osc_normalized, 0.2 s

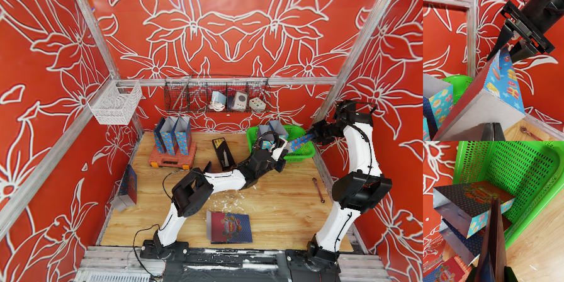R 458 -333 268, 50 29 -82, -69 -44 -58, 24. L 365 -209 256, 62 -78 -3, -78 -62 8, 0. Camera -151 72 881, 67 6 -74, 7 -100 -2

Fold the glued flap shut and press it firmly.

[0.003, -0.008, 0.001, -0.005, -0.006, -0.001, 0.57, -0.056, 0.079, -0.003, 0.000, 0.000, 0.000, 1.00]
